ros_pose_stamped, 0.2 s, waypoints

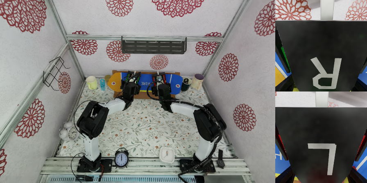R 494 -113 197, 96 -3 -26, 4 -97 25, 86. L 507 102 197, 97 -3 -26, -10 -96 -27, 90. Camera -140 60 876, 64 -1 -77, 0 -100 1
right_pose: {position: {x: 0.4935, y: -0.1134, z: 0.1968}, orientation: {x: 0.790, y: 0.091, z: 0.601, w: 0.086}}
right_gripper: {position: 0.0857}
left_pose: {position: {x: 0.5074, y: 0.1021, z: 0.1973}, orientation: {x: -0.784, y: 0.123, z: -0.603, w: 0.077}}
left_gripper: {position: 0.0900}

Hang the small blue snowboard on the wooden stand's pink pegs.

right_pose: {position: {x: 0.5080, y: -0.1133, z: 0.1925}, orientation: {x: 0.790, y: 0.092, z: 0.600, w: 0.087}}
right_gripper: {position: 0.0601}
left_pose: {position: {x: 0.5224, y: 0.1003, z: 0.1931}, orientation: {x: -0.784, y: 0.127, z: -0.603, w: 0.077}}
left_gripper: {position: 0.0604}
